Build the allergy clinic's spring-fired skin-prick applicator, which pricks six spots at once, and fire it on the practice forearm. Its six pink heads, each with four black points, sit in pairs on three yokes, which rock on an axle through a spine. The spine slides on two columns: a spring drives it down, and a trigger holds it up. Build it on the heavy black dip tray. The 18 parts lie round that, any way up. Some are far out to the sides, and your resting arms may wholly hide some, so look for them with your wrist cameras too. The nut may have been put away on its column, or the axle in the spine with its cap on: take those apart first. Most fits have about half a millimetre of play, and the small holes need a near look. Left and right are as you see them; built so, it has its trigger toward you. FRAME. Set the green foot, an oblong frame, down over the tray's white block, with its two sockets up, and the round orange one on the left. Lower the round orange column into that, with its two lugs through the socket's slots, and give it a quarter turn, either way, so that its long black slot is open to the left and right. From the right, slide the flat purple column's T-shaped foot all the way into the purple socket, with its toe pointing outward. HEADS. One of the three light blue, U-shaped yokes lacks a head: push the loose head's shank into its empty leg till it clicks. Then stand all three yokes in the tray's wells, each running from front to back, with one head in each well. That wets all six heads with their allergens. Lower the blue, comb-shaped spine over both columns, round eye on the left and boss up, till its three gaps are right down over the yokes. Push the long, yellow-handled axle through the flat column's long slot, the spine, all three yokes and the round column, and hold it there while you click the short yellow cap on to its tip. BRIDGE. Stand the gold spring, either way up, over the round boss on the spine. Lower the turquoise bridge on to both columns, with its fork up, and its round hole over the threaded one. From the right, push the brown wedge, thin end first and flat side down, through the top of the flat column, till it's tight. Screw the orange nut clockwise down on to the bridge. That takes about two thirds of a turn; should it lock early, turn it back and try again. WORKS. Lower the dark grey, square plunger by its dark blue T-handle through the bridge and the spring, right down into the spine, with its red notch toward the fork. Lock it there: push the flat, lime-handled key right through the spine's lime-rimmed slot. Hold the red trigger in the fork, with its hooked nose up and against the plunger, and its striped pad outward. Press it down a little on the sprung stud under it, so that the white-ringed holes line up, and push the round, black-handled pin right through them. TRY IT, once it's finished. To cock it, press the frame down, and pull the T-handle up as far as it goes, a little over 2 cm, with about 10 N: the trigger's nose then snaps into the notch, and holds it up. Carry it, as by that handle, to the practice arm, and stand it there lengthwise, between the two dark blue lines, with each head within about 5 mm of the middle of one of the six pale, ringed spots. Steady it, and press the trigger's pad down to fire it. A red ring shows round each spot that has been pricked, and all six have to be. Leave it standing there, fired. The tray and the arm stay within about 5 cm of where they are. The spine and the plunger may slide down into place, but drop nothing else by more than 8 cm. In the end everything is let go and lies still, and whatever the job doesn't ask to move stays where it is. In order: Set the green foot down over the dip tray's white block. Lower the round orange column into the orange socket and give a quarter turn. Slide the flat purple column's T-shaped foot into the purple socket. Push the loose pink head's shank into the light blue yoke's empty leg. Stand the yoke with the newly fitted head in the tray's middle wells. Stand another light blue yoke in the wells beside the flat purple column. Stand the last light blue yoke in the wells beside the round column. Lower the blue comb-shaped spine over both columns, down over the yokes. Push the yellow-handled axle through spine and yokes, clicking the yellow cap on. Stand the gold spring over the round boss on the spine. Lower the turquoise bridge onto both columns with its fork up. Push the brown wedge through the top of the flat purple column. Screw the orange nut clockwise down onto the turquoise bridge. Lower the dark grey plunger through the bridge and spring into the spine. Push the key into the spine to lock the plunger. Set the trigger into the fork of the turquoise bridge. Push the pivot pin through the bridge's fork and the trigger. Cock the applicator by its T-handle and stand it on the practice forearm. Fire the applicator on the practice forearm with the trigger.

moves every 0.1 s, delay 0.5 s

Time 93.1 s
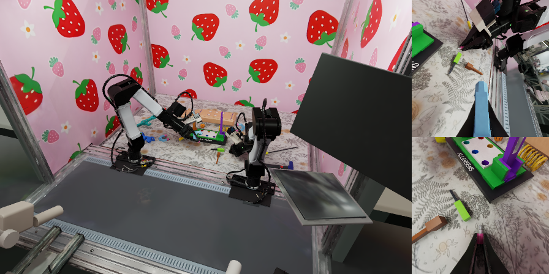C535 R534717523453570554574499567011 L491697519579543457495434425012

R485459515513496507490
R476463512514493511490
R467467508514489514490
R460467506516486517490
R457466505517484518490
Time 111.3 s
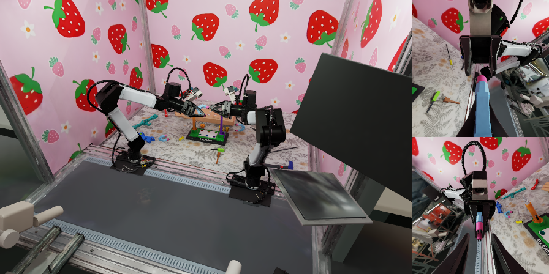C535 R507652526403504525521567571038 L498659521590515459479433429012

hold
R497497503501501501500
R494494506501503502500
R489495507501503502500
R487499507
R486502507
R488503508499502500500
R492503507
R493502506500501500500
R492503504
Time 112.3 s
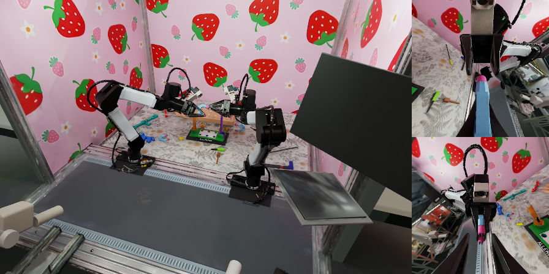C535 R505650526403502525520567572038 L498659521590515459479433429012

R489504503499499500500
R490503502
R493502503
R496502504
R497502504
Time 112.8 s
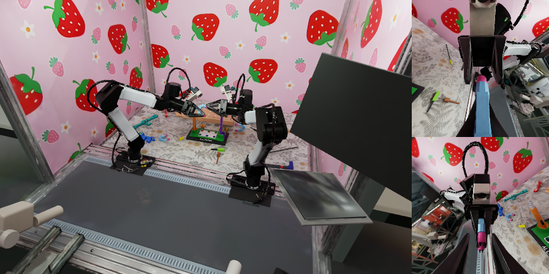C535 R502651527403502525520567571038 L498659521590515459479433429012

R497502504
R497502503
R498502503
R499501502
hold
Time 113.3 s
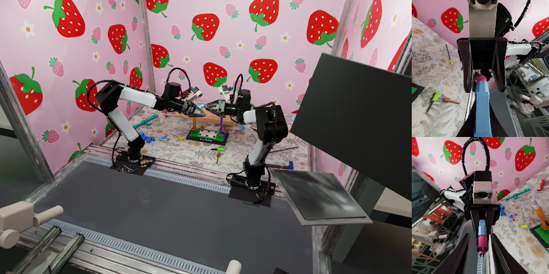C535 R500651527403503524519568571038 L498659521590515459479433429012

hold
R500500499500500500462
R500500499500500500462
R500500499500500500483
R500500499500500500488
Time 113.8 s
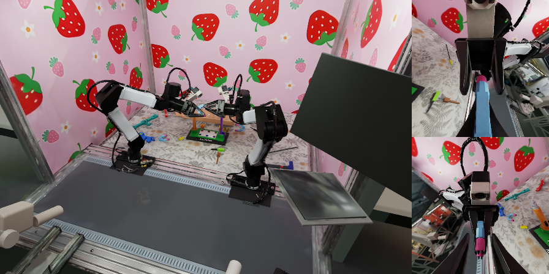C535 R500651528403503525520568571038 L498659521590515459479433429012

R500500499500500500488
R500500499500500500488
hold
hold
hold
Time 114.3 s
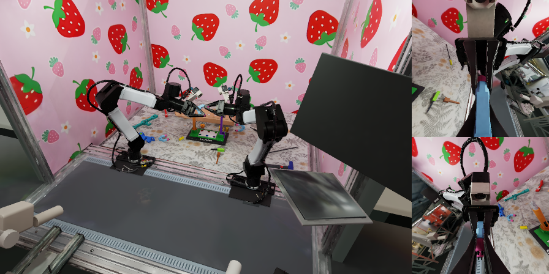C535 R500651528403502525520568571012 L498659521590515459479432429012

hold
L500501500500500500524
L500501500500500500524
L500501500500500500519
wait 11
L495501500500502501500
R500500500 L491503499499503502500
L484500504499502501500
L478496509499500500500
L478489514501495497500
L482486515502491494500
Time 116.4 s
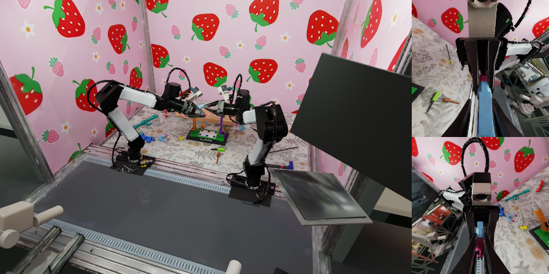C535 R499651528403502525520567571012 L498659521590515459479433429035

L487487511501488491500
L490487509500486487500
L492485509499484484500
L492480509498483481500
L491477509497485479500
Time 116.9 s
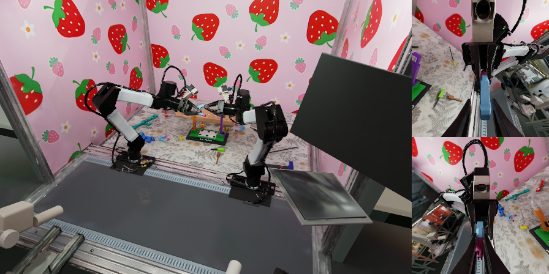C535 R499651528403503525520568571012 L492656525592513464481434427035

L491477508497486478500
L491480507496488479500
L492483506496490480500
L495489506496493486500
L497493506497495490500
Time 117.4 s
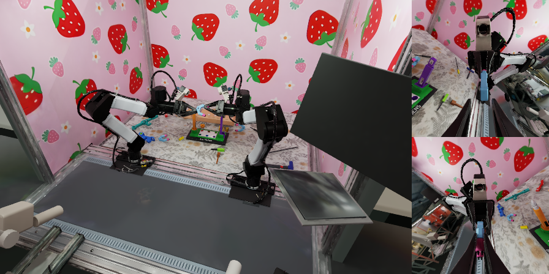C535 R499651528403503525520568571012 L488657526598500478483435426035

L498494504498496493500
L499498503498497496500
L499499502498498498500
L499498503
L500499503
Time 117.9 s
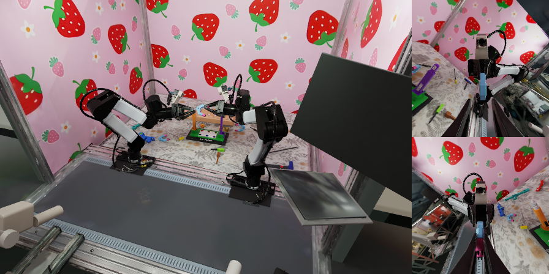C535 R499651528403503525520568571012 L485656527598481490480433429035

R500502500500499499490 L500499503
R501505500498499498490 L500500503
R501503501 L500500503
R500499502500498498490 L500500503
R500497502 L500500502
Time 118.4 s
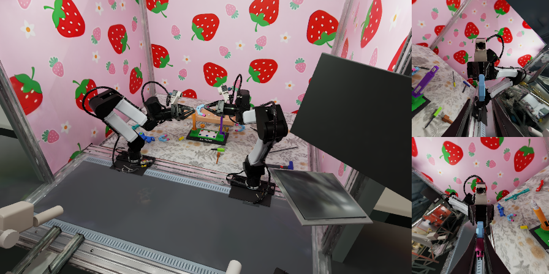C535 R499651528403503525520568571012 L485656527597478491478433429035

R501497502502498499490
hold
R500502501
hold
hold
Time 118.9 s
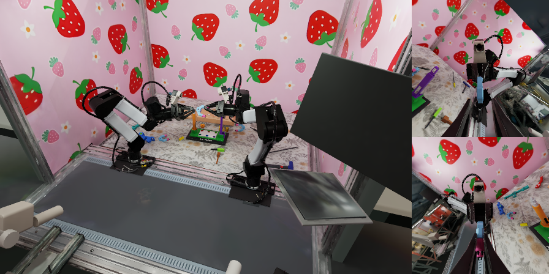C535 R499652528403505524521569569012 L485656528597477492479433429035

hold
L504499501
L507497503499499500500
L512496503
L515492502
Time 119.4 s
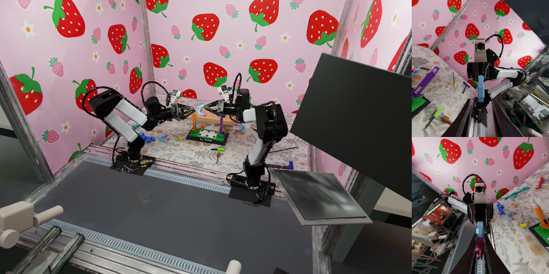C535 R500652528403505524520569570012 L485656528597477492479432429035

L515490502
L513490503
L509491503
L508492502502500499500
L509493500
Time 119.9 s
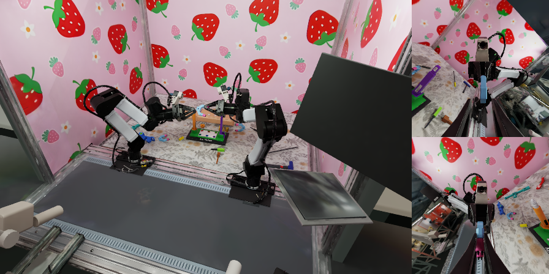C535 R499652528403505523520568570012 L487657528597479493480430431035

L510493499
L510493498502501499500
L507494499
L505494501
L503494501503500499500
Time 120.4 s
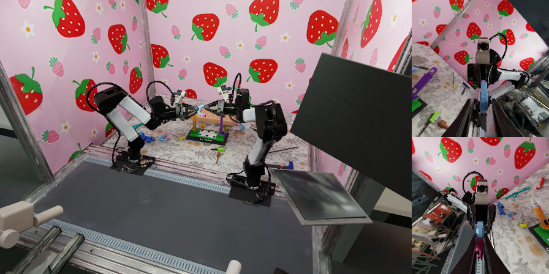C535 R499652528403505523520568570012 L491655528597478493480430431035

L503493501503500498500
L503493501503500498500
L503493501503500498500
L501493500503500498500
L500495499
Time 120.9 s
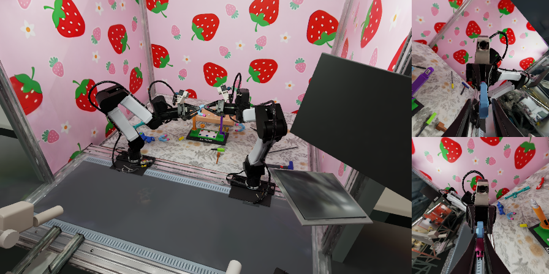C535 R499652528403505523520568570012 L493655527597479492480429432035

L500497499
L500498499
L500498499
hold
hold
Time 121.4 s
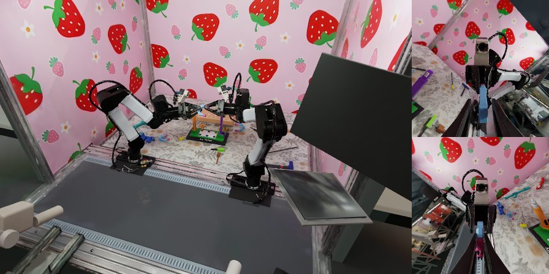C535 R499652528403505523520568570012 L493654528597478492479431431035

L500500499500500500465
L500500499500500500465
L500500500500500500487
L500500500500500500489
L500500500500500500489
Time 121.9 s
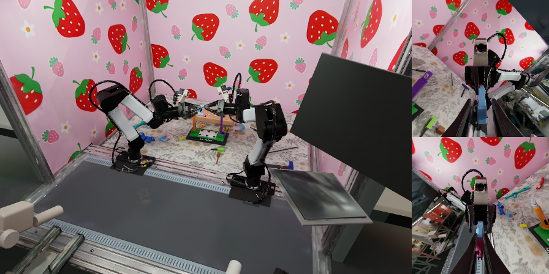C535 R499652528403505523520568570012 L493654528597478492479432430035

L500500500500500500489
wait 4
R501500500500500500524
R501500500500500500524
R500500500500500500519
hold
hold
hold
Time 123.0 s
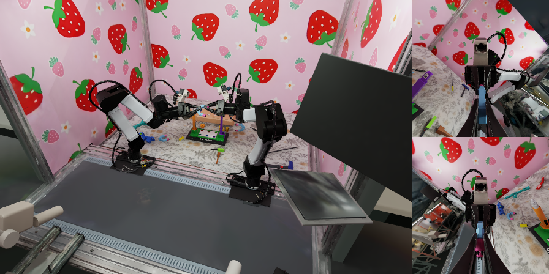C535 R499652528403505523520568570016 L493654528597478492479432430012

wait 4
R503501496499498500500
R506502493499496500500
R515503492500497499500
R523503492502499499500
R526509495506504496500
R525515496509507494500
R521531496510510490510
R519545497509512487510
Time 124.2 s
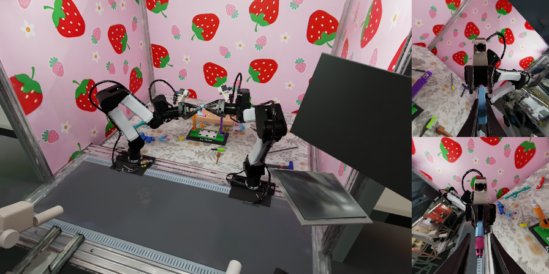C535 R501652528403505522520569570034 L493654528597478492479432430012

R519552498509514484506 L504508505496497505490
R521553501510515481500 L508516510493493509490
R517540501508511485500 L508516510493493509490
R517541500508510483500 L511517508491491513490
R519545500508511481500 L513517507490490516490
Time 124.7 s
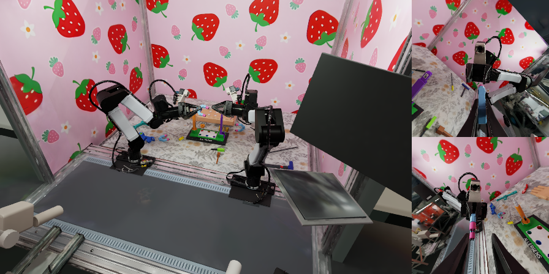C535 R510655528405508532530561574041 L493654528597478492479432430012

R515538498506508484500 L511514506492491513490
R517540498505508482500 L510518508491489516490
R519542499506508479500 L511525508490488520490
R521548498506508476500 L512524506489487523490
R522551497505507474500 L511522507489486524490
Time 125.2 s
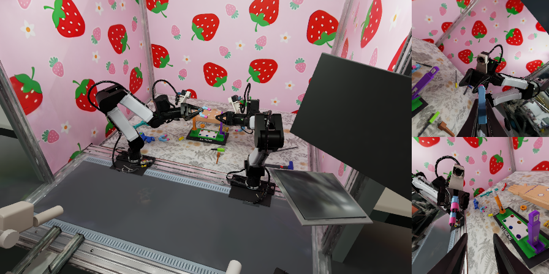C535 R517670529415522548553543573044 L497656528599486499489425435012

R521548497504505474500 L508527511489485526490
R520547497503504475500 L506532512489484528490
R517545496501503477500 L503535514490484530490
R516544494499502479500 L502538514491485531490
R512537493498501483500 L498540516493485531490
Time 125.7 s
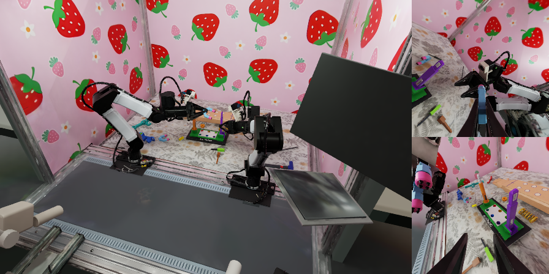C535 R523683530427536558568523570044 L503657528599504509509420441012

R509531492497500487500 L495541516494486531490
R505524491497499492500 L492541518495487532490
R502519491497498495500 L490540520496487532490
R500515490497498497500 L487539521497488531490
R499513491497499498500 L485540522498488532490
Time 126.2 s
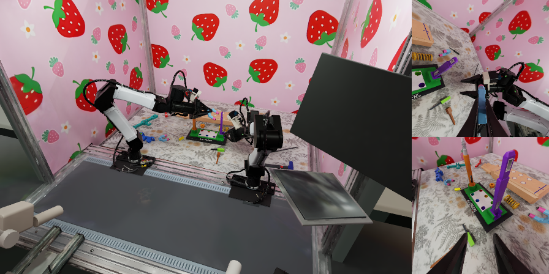C535 R529694531441550563574504567044 L507660531593529522536421451012

R499513491497499498500 L482541524499489532490
R499512490496499499500 L481541527500489532490
R499510492497499499500 L479541529502490532490
R499506495 L479541529503491532490
R499502497 L479540529503493531490
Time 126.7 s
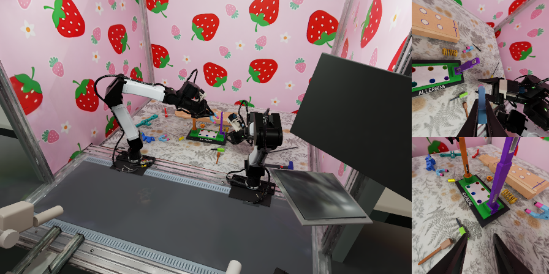C535 R531698531445555563575498567044 L509670537574560531567438460012

L479538529504494530490
L479536527504495529490
L480534526504495528490
L483531523504496524490
L485528520504497520490
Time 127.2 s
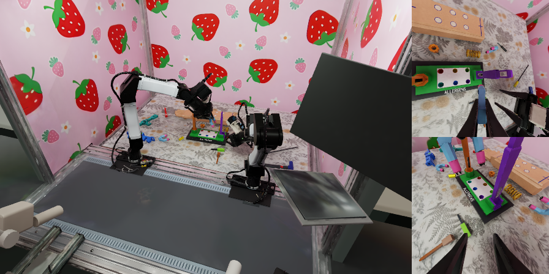C535 R530701529445557561574499567044 L509680547551577538586460467012

L485522515503497516490
L486519510502498512490
L487518508501498509490
L488519507501498508490
L488519506501498508490
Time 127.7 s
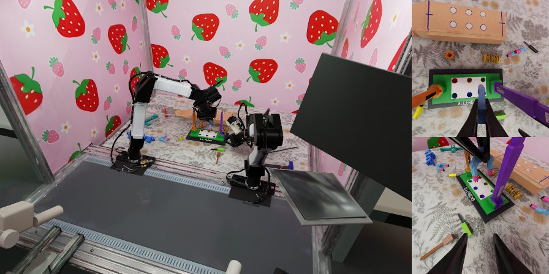C535 R530701528445557561574499567044 L508691557527586544594485471012

L487521504501498509490
L485521503500498509490
L483523502500498509490
L482524502500498509490
L483522502500498509490
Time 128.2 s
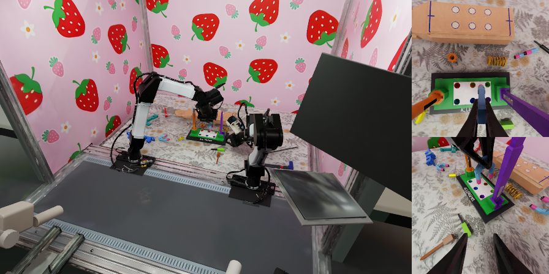C535 R530701528445557561574499567044 L509694559524586545595489471012

L485518502500498509490
L486516503500498508490
L485515503500498508490
L485514503500498508490
L485513503500498508490
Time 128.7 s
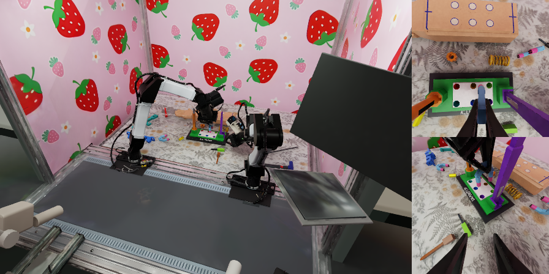C535 R530701528445557561574499567044 L508697559522587545595491471012

L486513502500498507490
L488510500500499506490
L491506499500499504490
L496502499
hold
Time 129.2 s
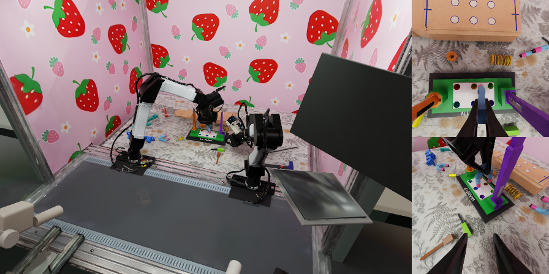C535 R530701528445557561574499567044 L507698560521587545596492472012

hold
hold
hold
hold
L501501498
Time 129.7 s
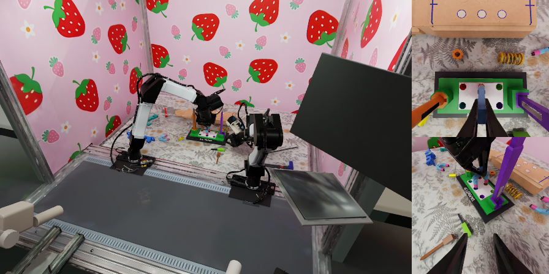C535 R530701528445557561574499567044 L504701560515588546596498473012

L502502496500501500490
L502504497
L502506498
L503506499
L503505499
L503505499
L503504499
L502503499
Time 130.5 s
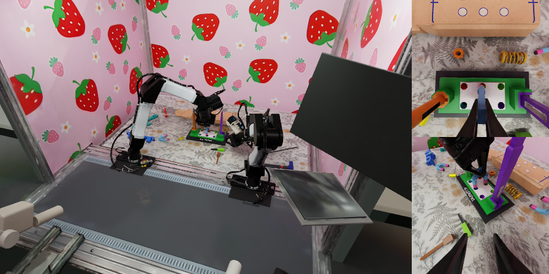C535 R530701528445557561574499567044 L504702559514588546596499473012

L502504499
L502504499
L502504499
L501503499
hold
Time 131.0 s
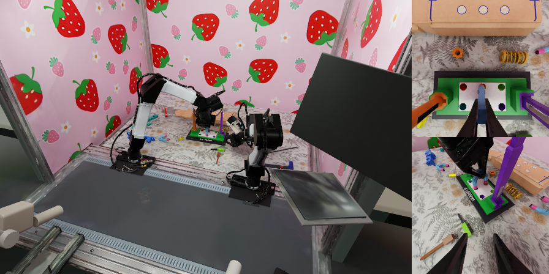C535 R530701528445557561574499567044 L504703560515588546596498473012

hold
L500499500
L500500500
hold
hold
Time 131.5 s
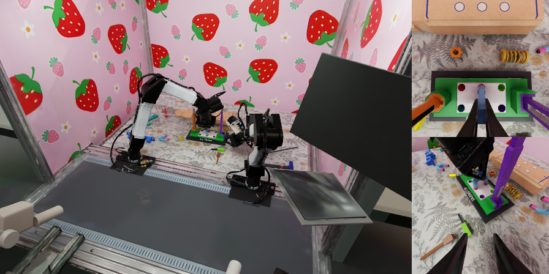C535 R530701528445557561574499567044 L504704559515588546596498472012

L500500499
L500502500
L500503500
L500503500
hold
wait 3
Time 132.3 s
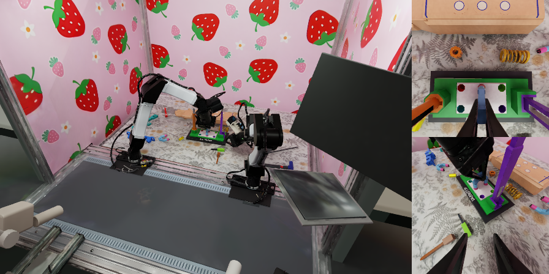C535 R530701528445557561574499567044 L504705559515587546596498472012

L500501501498500501490
L500501503496500502490
L501500502496500501514
L501500501496500501512
L501500501498500500510
L502498501
L503496502
L503495502
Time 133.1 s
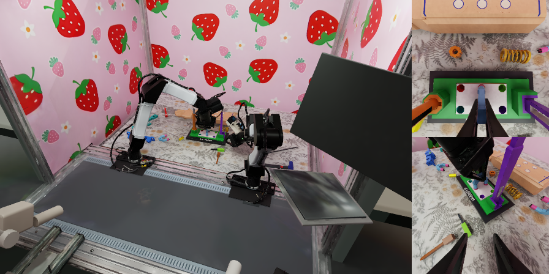C535 R530701528445557561574499567044 L504705559515588545596498472012

L503496502
L502496502
L501498501
hold
hold
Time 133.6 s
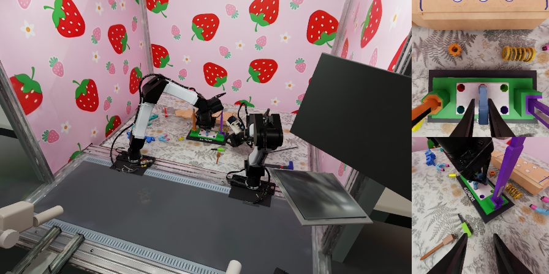C535 R530701528445557561574499567044 L504706559514589543596499472023

hold
R501502500496502502500 L497498497499500501500
R503503500492505504500 L495497493499500502500
R504501504487508506500 L494489488499501503500
R506499509484511508500 L494481484498501502500
R507494514482513509500 L495471479497505501500
R508493516481515510500 L495464473496509500500
